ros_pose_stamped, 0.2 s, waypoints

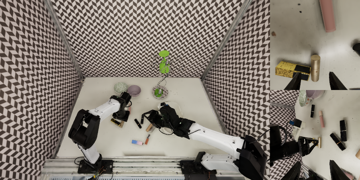R 245 -4 166, 50 66 -56, -16 -56 -81, 53. L 287 162 54, 8 -2 -100, -28 -96 -1, 47. Camera -115 70 877, 63 0 -78, 0 -100 0
right_pose: {position: {x: 0.2451, y: -0.0038, z: 0.1656}, orientation: {x: -0.862, y: 0.188, z: -0.195, w: 0.428}}
right_gripper: {position: 0.0532}
left_pose: {position: {x: 0.2869, y: 0.1616, z: 0.0540}, orientation: {x: 0.989, y: -0.140, z: 0.042, w: 0.002}}
left_gripper: {position: 0.0469}

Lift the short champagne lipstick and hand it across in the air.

right_gripper: {position: 0.0522}
left_pose: {position: {x: 0.2876, y: 0.1614, z: 0.0192}, orientation: {x: 0.989, y: -0.144, z: 0.043, w: 0.002}}
left_gripper: {position: 0.0463}
